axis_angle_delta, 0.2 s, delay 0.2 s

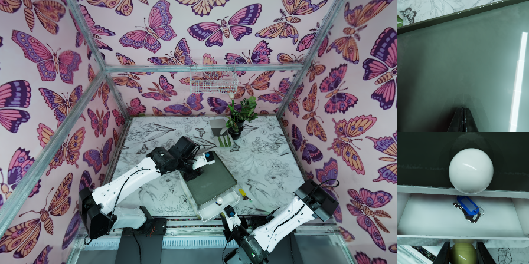R 21 -65 120, 77 39 -51, 49 -87 6, 29. L 178 37 223, 13 -58 -81, -98 -21 -1, 0. Camera -153 47 902, 64 0 -77, -1 -100 -1

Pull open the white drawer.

right position: -6.8 -4.1 -0.9; rotation: -0.42 0.90 -0.12 27.4; gripper: 2.5
left position: -0.4 0.4 -0.5; rotation: 0.82 0.57 0.00 1.7
